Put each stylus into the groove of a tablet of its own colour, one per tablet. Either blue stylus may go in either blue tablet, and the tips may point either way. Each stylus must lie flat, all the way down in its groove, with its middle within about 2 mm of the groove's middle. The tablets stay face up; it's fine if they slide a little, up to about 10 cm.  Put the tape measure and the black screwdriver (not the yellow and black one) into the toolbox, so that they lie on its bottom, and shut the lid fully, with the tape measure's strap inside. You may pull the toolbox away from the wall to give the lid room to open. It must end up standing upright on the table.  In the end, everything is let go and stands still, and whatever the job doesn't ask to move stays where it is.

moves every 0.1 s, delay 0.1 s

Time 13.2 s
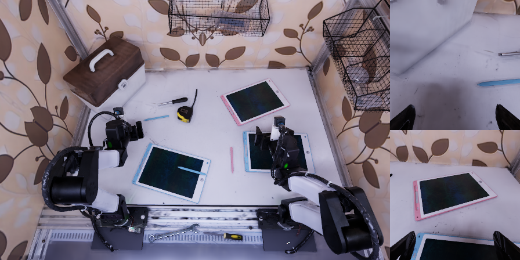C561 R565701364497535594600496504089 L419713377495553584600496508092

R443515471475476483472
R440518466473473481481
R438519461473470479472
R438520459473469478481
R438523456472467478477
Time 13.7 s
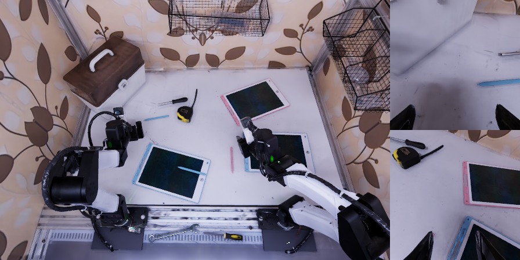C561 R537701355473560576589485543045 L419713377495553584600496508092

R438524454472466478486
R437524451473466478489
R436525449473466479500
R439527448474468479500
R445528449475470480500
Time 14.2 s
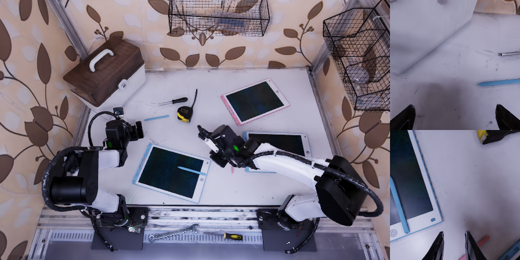C561 R507709340466586538557487581023 L419713377495553584600496508092

R459526455479476483500
R472522462483481486500
R490513474489488490500
R499506483493493494500
R504502489495496496500
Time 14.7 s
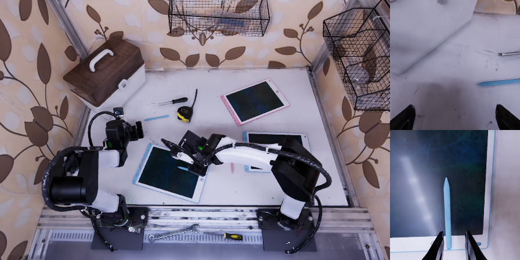C561 R491718328475596511532497595023 L419713377495553584600496508092

R503500492496498497500
R501500493497498498500
R500500494497498498500
R500500495498498499500
R500501496
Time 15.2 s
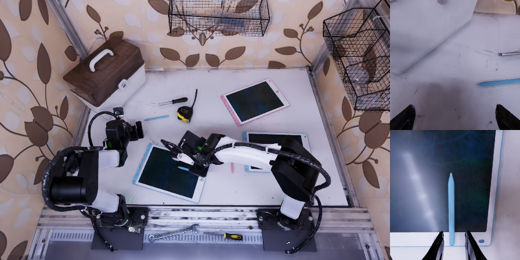C561 R492718327477597509531499595023 L419713377495553584600496508092

R501502497
R501501498
R500501500
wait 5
R495509502
R490519502
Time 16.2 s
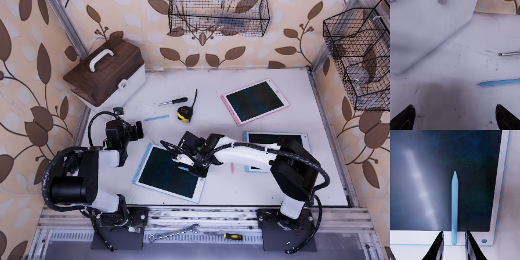C561 R492718326477597507529500596023 L419713377495553584600496508092

R488523503
R488522503
R492515504
R494511504
R497508502
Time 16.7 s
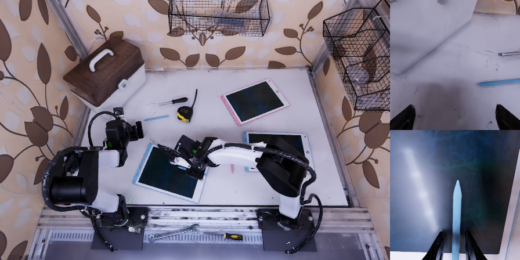C561 R489726326478597506528500596023 L419713377495553584600496508092

R501507501
R503507499
R504507499
R505507498
R505507498
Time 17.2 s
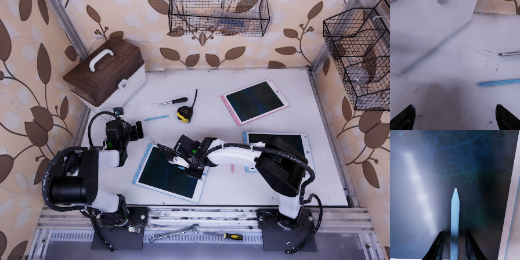C561 R487726327476597507528500596023 L419713377495553584600496508092

R505507498
R505507498
R505507498
R505507498
R505507498
R505507498
R505507498
R505507498499501498493
R505507498499501498493
R505507499500501498488
R506507499500501497490
R507506499500501497492
R508506499500501496494
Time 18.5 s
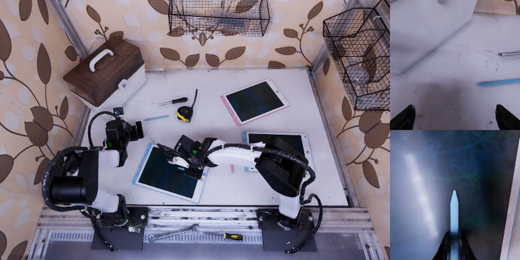C561 R486726327474596507528501596008 L419713377495553584600496508092

R508506499500501496495
R508506499500501496495
R508505499500501496494
R508506498499501496494
R508506498499501496494
R508505499500501496494
R507505499500501496494
R507505499499501497494
R507505498499501497494
R507505499499501497494
R507505499499501497494
R507505498499501497494
R507505498499501497494
R507505499499501497494
R507505498499501497494
R507496498499501497494
R507488498499501497494
R508478499499501497494
R507467500500501497494
R518455506500510499494
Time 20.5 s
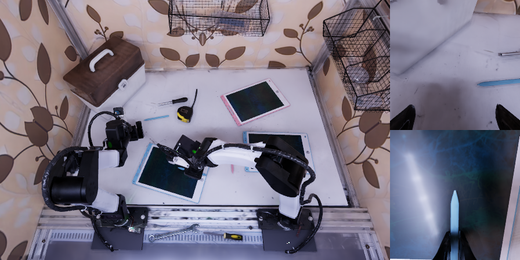C561 R488726327476597506529501596007 L419713377495553584600496508092

R526444514501518502494
R538439525503530506494
R549442532504539506494
R558459531503545505494
R560473528501548503494
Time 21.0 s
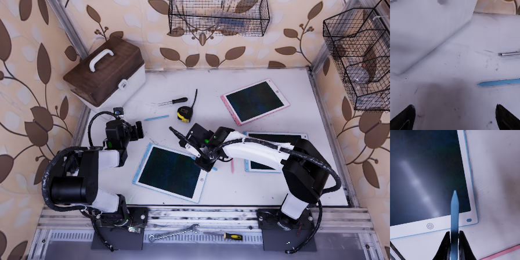C561 R501712332480597512555501583008 L419713377495553584600496508092

R559486527501549502494
R557492529502549502494
R557497529503549502494
R557500530505549502494
R550500530506544502494
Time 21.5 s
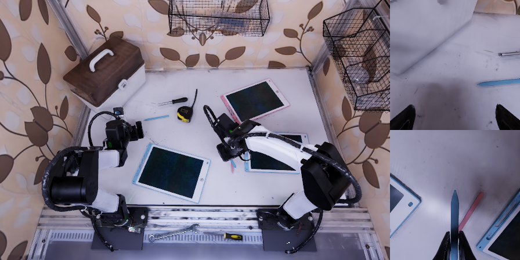C561 R530715341496598517595499530008 L419713377495553584600496508092

R543499530508539502494
R527496526509527503494
R516497520508517503494
R507498516507508503494
R505498515507504503494
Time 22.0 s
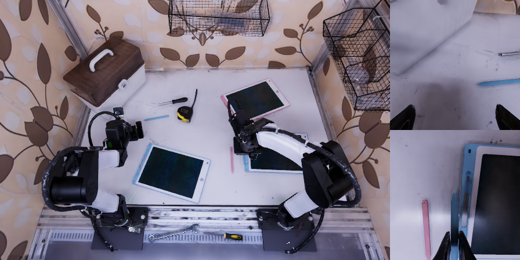C561 R542720345503598519600498497008 L419713377495553584600496508092

R502495514506502502494
R500493513506501502494
R498490512506501502494
R499490511505501502494
R499490510505501501494
